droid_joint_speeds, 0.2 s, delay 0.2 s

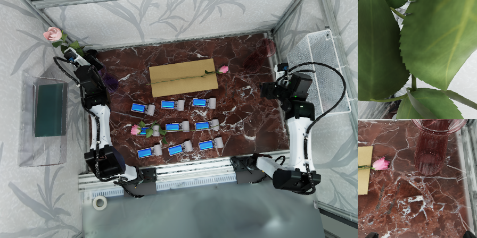R joints -14 77 72 -44 -10 -11, 360 -369 245, 66 1 -75, 1 -100 -1, 80. L joints 9 103 83 11 -14 -13, 555 432 318, 91 38 -17, 41 -89 19, 3. Camera 108 72 1103, 16 -2 -99, -11 -99 0

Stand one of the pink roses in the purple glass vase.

[0.00, 0.00, 0.00, 0.00, 0.00, 0.00, 0.16, 0.00, 0.00, -0.02, 0.01, 0.00, 0.00, 1.00]
